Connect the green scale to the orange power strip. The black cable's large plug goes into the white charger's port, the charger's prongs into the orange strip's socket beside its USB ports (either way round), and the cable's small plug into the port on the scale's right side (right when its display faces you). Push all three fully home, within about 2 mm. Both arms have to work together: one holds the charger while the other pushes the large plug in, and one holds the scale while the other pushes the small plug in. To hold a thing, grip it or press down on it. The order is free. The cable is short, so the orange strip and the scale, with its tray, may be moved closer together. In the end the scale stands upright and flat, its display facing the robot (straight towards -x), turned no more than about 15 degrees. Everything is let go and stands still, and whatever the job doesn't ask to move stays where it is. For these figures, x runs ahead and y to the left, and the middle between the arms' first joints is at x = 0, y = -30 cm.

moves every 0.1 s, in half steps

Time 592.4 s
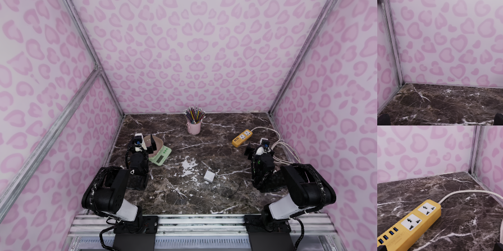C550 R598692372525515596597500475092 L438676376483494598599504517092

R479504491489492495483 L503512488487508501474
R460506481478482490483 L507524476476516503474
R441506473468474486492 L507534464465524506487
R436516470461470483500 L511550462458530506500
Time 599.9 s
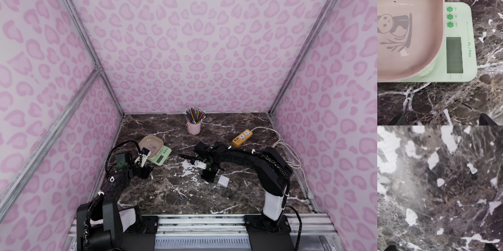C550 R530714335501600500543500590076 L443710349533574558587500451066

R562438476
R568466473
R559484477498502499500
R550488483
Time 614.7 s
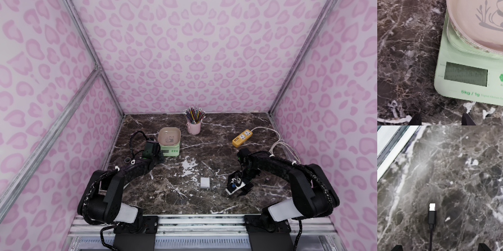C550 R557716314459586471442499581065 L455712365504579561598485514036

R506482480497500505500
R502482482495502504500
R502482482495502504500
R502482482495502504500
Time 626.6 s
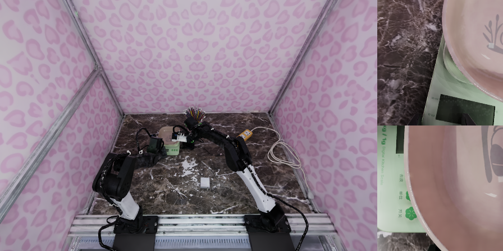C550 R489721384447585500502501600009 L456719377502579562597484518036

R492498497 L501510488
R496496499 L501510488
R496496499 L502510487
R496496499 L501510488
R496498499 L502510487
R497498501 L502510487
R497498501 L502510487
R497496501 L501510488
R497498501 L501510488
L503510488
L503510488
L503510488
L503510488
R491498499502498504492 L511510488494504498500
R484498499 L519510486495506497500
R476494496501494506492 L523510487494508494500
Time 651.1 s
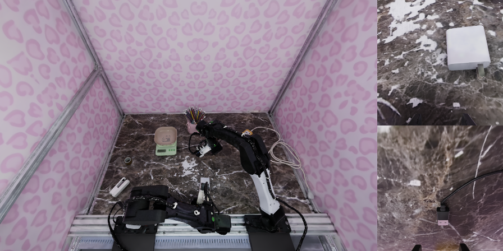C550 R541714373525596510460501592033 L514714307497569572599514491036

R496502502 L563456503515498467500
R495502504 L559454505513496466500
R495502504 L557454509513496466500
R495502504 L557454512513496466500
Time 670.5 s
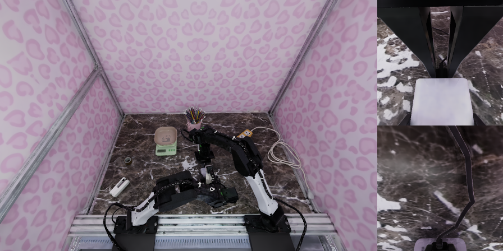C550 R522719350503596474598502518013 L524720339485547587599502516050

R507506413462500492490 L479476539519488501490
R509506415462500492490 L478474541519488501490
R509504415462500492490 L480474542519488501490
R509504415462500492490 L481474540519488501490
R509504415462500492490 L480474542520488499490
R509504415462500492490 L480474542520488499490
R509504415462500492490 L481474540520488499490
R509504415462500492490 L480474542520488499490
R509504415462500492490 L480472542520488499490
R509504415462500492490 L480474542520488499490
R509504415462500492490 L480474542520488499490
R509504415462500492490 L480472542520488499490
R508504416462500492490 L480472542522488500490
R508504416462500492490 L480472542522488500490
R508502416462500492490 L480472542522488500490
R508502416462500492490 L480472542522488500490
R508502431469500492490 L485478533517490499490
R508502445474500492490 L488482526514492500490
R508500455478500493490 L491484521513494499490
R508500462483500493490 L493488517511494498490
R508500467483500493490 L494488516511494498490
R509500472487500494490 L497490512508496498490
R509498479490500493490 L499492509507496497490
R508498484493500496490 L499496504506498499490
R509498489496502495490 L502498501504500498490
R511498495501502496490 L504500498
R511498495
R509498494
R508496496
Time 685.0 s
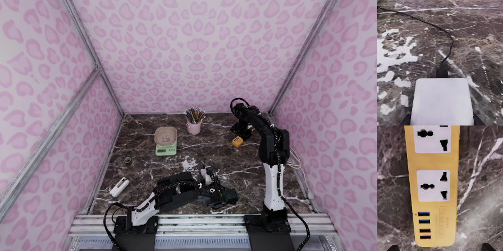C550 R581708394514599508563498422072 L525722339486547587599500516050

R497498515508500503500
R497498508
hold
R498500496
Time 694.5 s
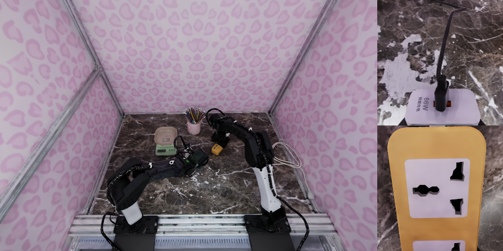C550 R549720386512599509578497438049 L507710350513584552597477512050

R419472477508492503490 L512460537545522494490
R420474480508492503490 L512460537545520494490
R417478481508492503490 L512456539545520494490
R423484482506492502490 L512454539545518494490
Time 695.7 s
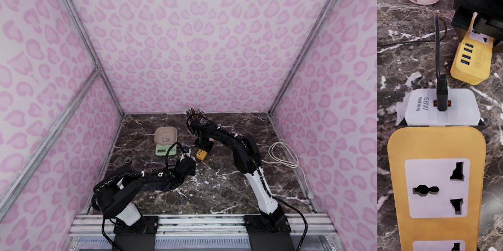C550 R525718378509599513585499447049 L502708354528561574596484477050

R489522505 L511448534537512488490
R492526504 L511448531535512487490
R493524503 L516448530532512485490
R494520501 L519450525526510486490
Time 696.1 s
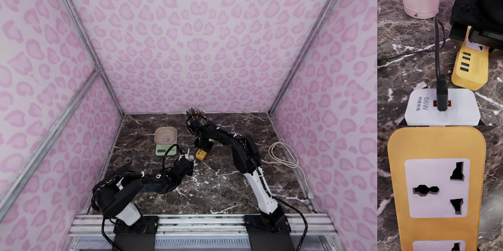C550 R524720379508599514585500447049 L500706356531553579595488471050

R496518499 L523454523520508484490
R497516498 L524458518516506487490
R497516498 L521464516513504487490
R497514498 L516468516511502488490
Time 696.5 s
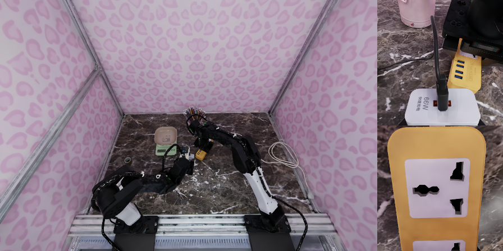C550 R524720379508599514585500447049 L502704357534549580594487468050

R498514496 L514472514511502488490
R499510497 L512478511507500490490
R499506497 L510484507504500493490
R499506497 L507492504
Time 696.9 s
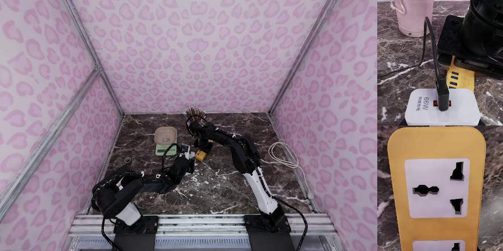C550 R524721379509599515585500447049 L503701358536545581593485467050

R501504496 L505496503
R501506496 L503498502
R501506496 L503498502
R501504496
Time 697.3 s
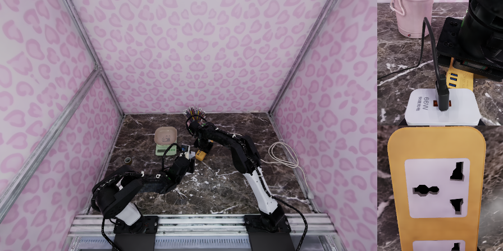C550 R524721379509599515585500447049 L503701358537545582593484467050

R501504496
R501504496
R501504496 L500504500
R501504496 L498504499
R499504497 L498504499
R502504497
R501504496
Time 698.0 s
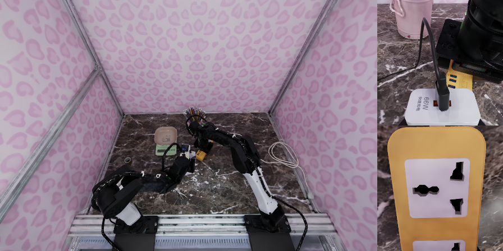C550 R524721379509598515585500447049 L503701358537544582593484467050

R499504497498500499524
R501504498498500499524
R501502498500500500516
R501494503
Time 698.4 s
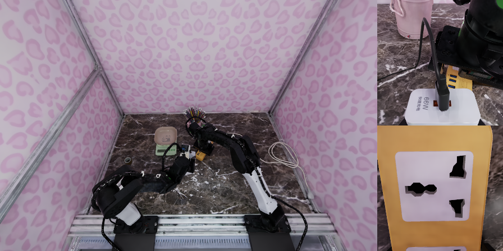C550 R524724378510599513585498447072 L503701358537544582593484467050

R499488504
R497484508
R500454507
R502426508
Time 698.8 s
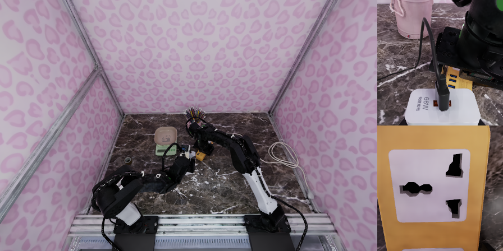C550 R524723378511599513585498447072 L503701358537545582593484467050

R503416507
R531416504
R562422498
R568432495
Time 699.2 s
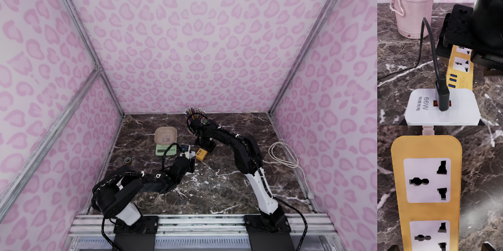C550 R527714378510599514584499446072 L503701358537545582593484467050

R583444498 L518500517509506501490
R586456497 L534498535516510501490
R590464495 L549490552525514502490
R558466503502494504500 L544472546526512498490
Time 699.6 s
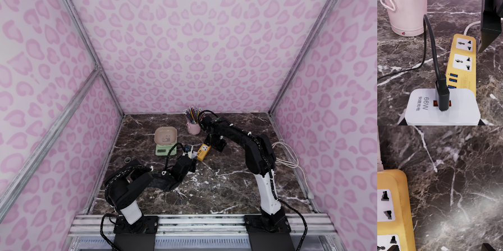C550 R541710376512599512583497444072 L507706362538545581592488463050

R558464507506492506500 L550456548531514494490
R563466503507492504500 L552454552533516493490
R579466497505492503500 L559462559537518496490
R560464504505494503500 L545466544528514497490
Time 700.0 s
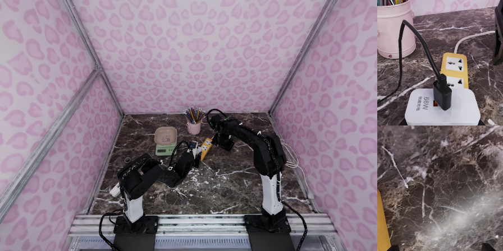C550 R552708376511599511583497445072 L514705370543536583590493456050

R559464508507494504500 L544462542531514497490
R557468504505492503500 L546460540531514497490
R562470498505492503500 L545466544531514497490
R559468501505494503500 L538470537528514497490
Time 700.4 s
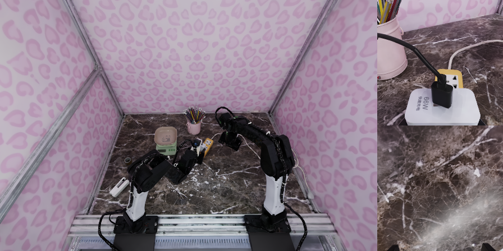C550 R562706376511599511583497445072 L519704376548528583587498451050

R542470502507494504500 L528468526524512497490
R519476503505492503500 L526472522519508496490
R506482502505492503500 L524478521516506494490
R501482503505494503500 L523484520513506494490
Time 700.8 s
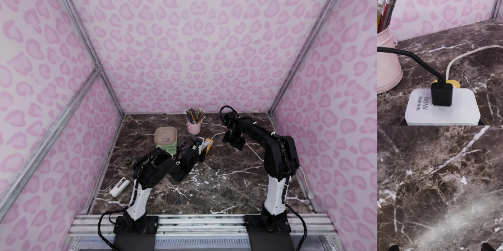C550 R565705376511599512584498446072 L523704379550523583586500448050

R502482501505496503500 L516486516512504496490
R502482501505496503500 L513486513509504497490
R502482501505496503500 L512486511509502497490
R503484502 L511490512509502497490
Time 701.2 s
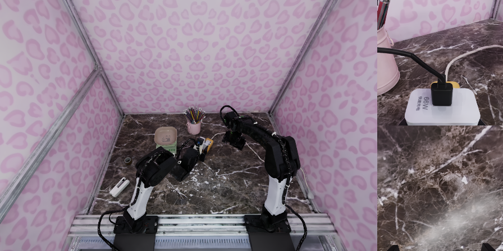C550 R565704376510599513585499447072 L524706380551523583585501448050

R503488502 L511496512509502497490
R504496501 L509494511509502497490
L508488510509502497490
L506486506507502497490
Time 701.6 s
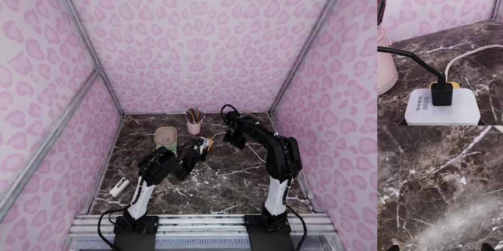C550 R566703376509599514585500447072 L525707381551522583585501448050

L504486505507502497490
L504486505507502497490
L505486503507502497490
L505486503507502497490
L503488502505502496490
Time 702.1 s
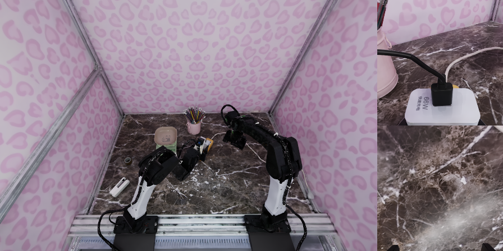C550 R566703376509599514585500447072 L525706382552520583585501447050

L502492501
L502496501
hold
hold
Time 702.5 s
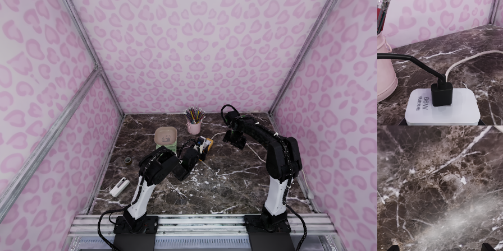C550 R566703376509599514585500447072 L525705382552518583585501447050

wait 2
L498504499
L498508499
L498512499
L497514498
L497514498498500499490
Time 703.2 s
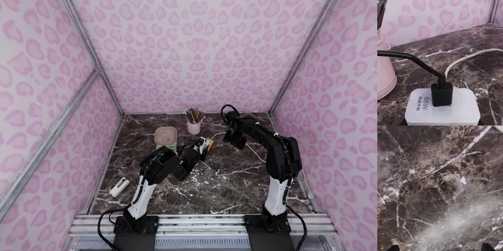C550 R566703376509599514585500447072 L525707382553518583584501446050

L496514499
L496516499
L496518499
L498512499
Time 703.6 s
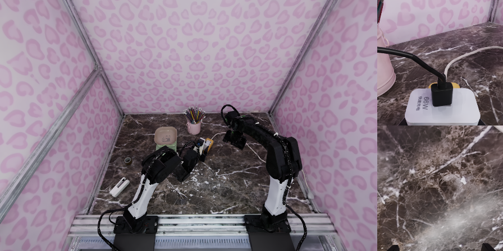C550 R566703376509599514585500447072 L525709382553518583584501446050

L498508499
hold
hold
L498504499
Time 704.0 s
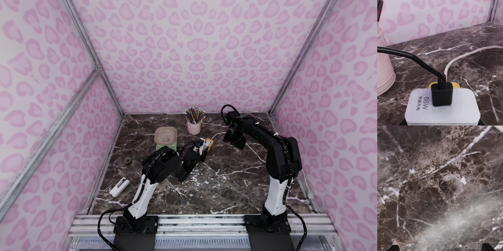C550 R566703376509599514585500447072 L525709382553518583584501446050

L498504499
L497504501
L498504499
L498504499
L498504499
L498504499
L497504501
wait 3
L497518498496500502490
L494532494494500506490
L492546490491500511490
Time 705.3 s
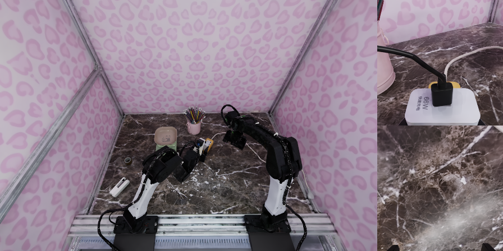C550 R566703376509599514585500447072 L525709382553517583584500446050

L489560488486500514490
L488574485483500518490
L485586483479500520490
L485586483478500522490
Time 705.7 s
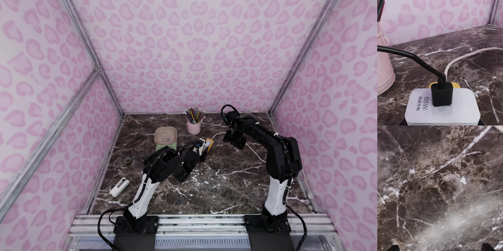C550 R566703376509599514585500447072 L525709382553516583584500446050

L485584483478500522490
L486584481477500523490
L486584481477502523490
L486584481477500523490
L486584481477500523490
L486582481478500522490
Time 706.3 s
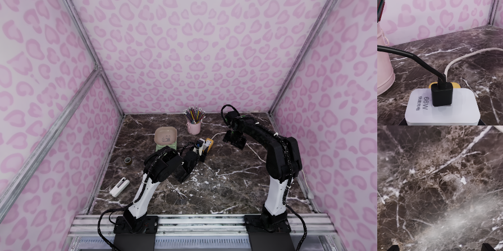C550 R566703376509599514585500447072 L525709382553515583584499446050

L487580484478500522490
L485578483478500522490
L487578484478500522490
L487578484478500522490
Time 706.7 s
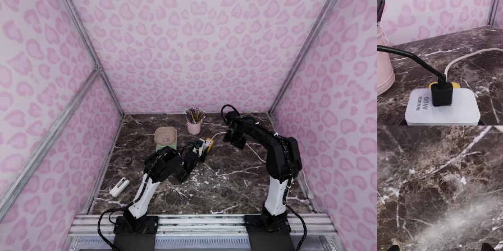C550 R566703376509599514585500447072 L525710382553515583584499446050

L487578484478500522490
L487578484477500523490
L487578484477500523490
L487578484477500523490
L487576484477500523490
L487576484477500523490
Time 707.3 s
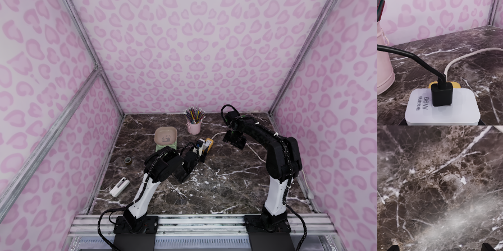C550 R566703376509599514585500447072 L525710382553515583584500446050

L486574486478500522490
L489542491486500514490
L494518494490500508490
L499506497492500504490
L502492501497500501490
L502492501
L502494501
L502494501
L502494501
L503494499
L502494501
L502494501
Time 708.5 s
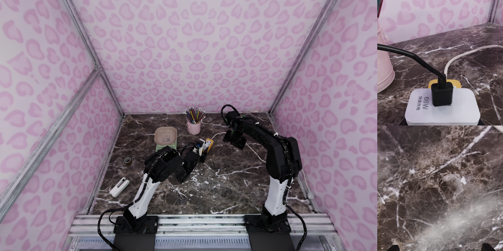C550 R566703376509599514585500447072 L525711382553517583584500446050

L502494501
L502494501
L502494501
L500494500
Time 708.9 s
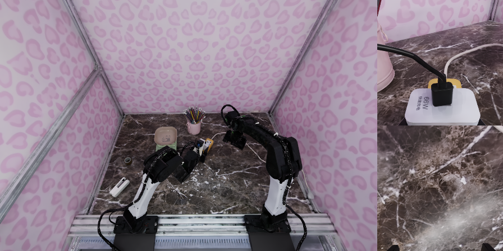C550 R566703376509599514585500447072 L525711382553518583584500446050

L500494500
L500494500
L500486500501500498531
L500476500500500500531
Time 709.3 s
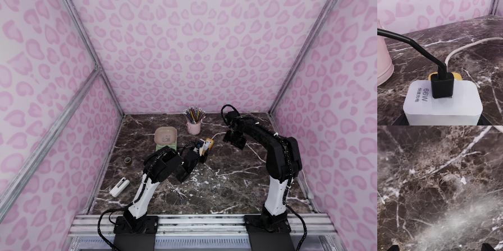C550 R566703376509599514585500447072 L524715381552525582584501446069

L487458479502500497520
L484418470512500489500
L482394469518500483500
L495390482523498479500
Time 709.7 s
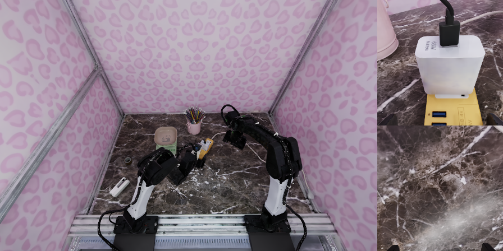C550 R566703376509599514585500447072 L518716374550534580584503446079

L495388475512500486500
L487386462500500493500
L492392473503498492500
L504412493511498488500
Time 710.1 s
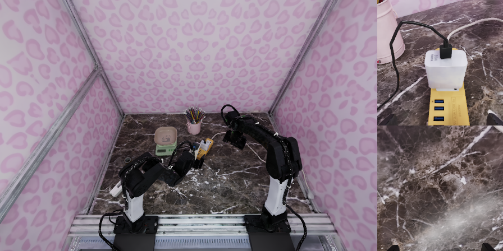C550 R566703376509599514585500447072 L515706368549538578584502446079

L510454507509498489500
L511468509511498491500
L514454514516500487500
L516446516518500483500
